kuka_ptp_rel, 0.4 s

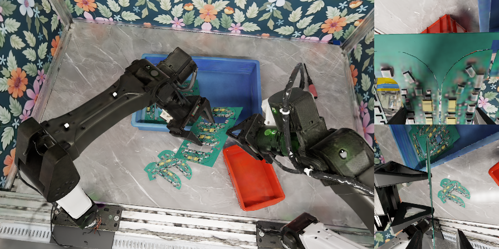R joints 38 66 73 -59 -16 68, 206 -90 259, 29 56 -77, -31 -71 -63, 31. L joints -36 102 88 -60 46 -109, 236 -16 197, -27 -68 -68, 92 -40 3, 68. Camera -10 16 824, 38 2 -92, 10 -99 2

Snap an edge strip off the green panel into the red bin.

R: PTP_REL {A1 0.88, A2 1.14, A3 -1.75, A4 2.82, A5 0.77, A6 0.79}
R: GRIP(31.7)
L: GRIP(63.8)
